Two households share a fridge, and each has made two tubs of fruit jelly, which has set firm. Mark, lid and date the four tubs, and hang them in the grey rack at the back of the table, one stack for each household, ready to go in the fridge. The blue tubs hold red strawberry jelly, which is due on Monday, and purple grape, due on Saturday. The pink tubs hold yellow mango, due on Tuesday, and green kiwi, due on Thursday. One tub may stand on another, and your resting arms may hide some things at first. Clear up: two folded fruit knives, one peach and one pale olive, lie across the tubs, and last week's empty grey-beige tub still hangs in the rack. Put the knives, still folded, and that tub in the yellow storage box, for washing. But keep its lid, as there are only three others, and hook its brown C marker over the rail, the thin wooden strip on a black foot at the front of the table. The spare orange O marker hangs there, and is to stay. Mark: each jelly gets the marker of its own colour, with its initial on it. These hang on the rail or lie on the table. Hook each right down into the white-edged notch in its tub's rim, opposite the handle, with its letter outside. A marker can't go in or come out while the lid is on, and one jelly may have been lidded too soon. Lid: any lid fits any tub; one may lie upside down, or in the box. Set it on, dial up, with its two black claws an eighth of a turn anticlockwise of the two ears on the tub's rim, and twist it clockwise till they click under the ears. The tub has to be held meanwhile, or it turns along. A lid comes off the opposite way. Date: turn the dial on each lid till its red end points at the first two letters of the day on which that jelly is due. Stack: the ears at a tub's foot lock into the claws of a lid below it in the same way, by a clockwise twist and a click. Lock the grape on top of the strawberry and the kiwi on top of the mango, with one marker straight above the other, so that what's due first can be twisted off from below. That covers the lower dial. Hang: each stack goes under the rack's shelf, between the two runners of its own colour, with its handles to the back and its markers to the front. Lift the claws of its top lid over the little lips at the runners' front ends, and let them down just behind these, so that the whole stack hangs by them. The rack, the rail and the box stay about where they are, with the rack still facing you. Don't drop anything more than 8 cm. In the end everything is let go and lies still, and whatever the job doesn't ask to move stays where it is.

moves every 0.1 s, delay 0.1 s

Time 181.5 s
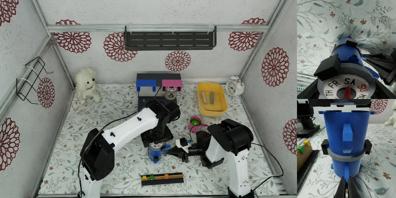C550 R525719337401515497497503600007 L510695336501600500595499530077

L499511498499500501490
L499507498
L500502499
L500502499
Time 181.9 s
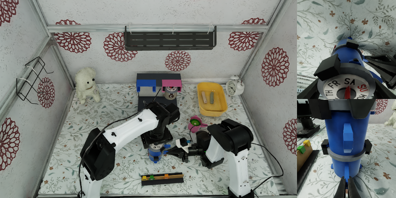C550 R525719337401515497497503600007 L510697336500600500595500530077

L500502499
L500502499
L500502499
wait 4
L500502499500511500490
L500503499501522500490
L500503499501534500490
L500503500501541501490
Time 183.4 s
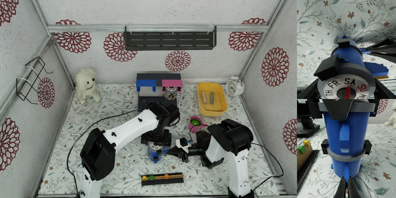C550 R525719337401515497497503600007 L509698336500600499598500481077

L501501500501530500490
L501501500500524500490
L501501500500517500490
L501500500500513500490
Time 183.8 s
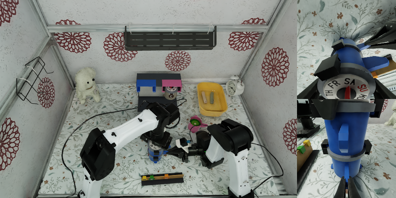C550 R525719337401515497497502600007 L509698336500600500589500454077

L501500500500508500490
L501500500500505500490
L500500500500505500490
L500500500500505500490
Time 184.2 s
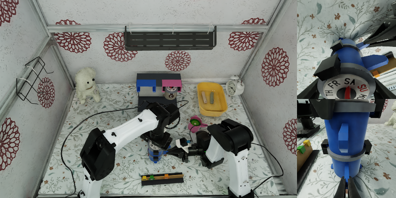C550 R525719337401515497497502600007 L509698336500600500587500450077

R500500500500500500536 L500500500500505500514
R500500500500500500536 L500500500500505500514
R500500500500500500525 L501500500500502500513
hold
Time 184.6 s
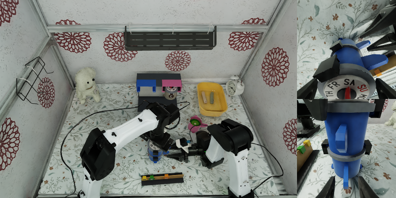C550 R525719337401515497497502600041 L509698336500600500583500444090

L501500500500496500500
L501499500500496500500
L500499500500496500500
L501499500501497499500
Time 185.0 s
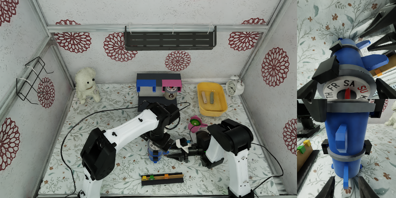C550 R525719337401515497497502600041 L509698336500600499583500444090

R513502499498499500500 L498489498499498501500
R526503497497499500500 L496479497498500503500
R529502497 L498466499507506497500
R525499495500498500500 L500458501516512490500
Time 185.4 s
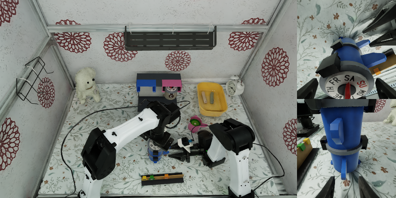C550 R529721339401516499500506600041 L510695336500600499584500446090

R512495492503496501500 L485453494525520480500
R506495491504496501500 L476444490532526469500
R502496491503496501500 L467449488535532462500
R502496493503497501500 L469456492536535457500
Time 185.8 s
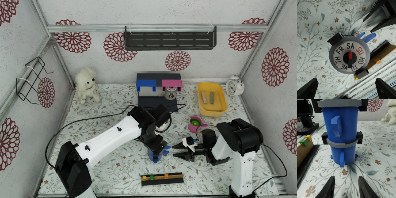C550 R533721339401517499500505600041 L501685331516597516574498433090

R502495494502497502500 L476474497537538455500
R502495494502497502500 L483484498538541454500
R502495494502497502500 L493497505538543454500
R501496495502498502500 L501502510540545453500
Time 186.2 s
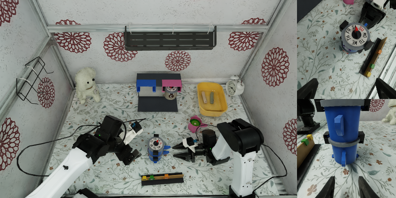C550 R533720338401517498499504600041 L484685328557576532556492418090

R501496497 L513509515541545453500
R500498499 L520512518542544453500
L531512516537540456500
L536508515533535460500
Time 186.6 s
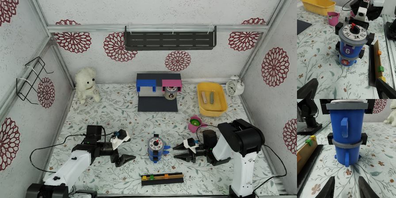C550 R534720337401515496497503600041 L484701333589540520526488404090

L535498510525525469500
L534499505513519476500
L526498500507513484500
L518493499505508489500
